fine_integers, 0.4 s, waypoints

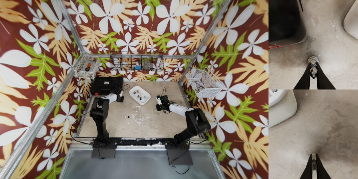R 341 -202 35, 45 13 -88, 28 -96 0, 11. L 432 215 28, 42 -9 -90, -22 -98 0, 16. Camera -116 66 895, 63 -1 -78, 0 -100 1
34061,-20162,3490,-29588,-4192,-7359,1135,43185,21473,2842,30028,-3306,6747,1597

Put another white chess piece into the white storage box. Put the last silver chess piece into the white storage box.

33944,-20206,2687,-29649,-4339,-7102,0,44204,21227,2798,29986,-3213,7070,0
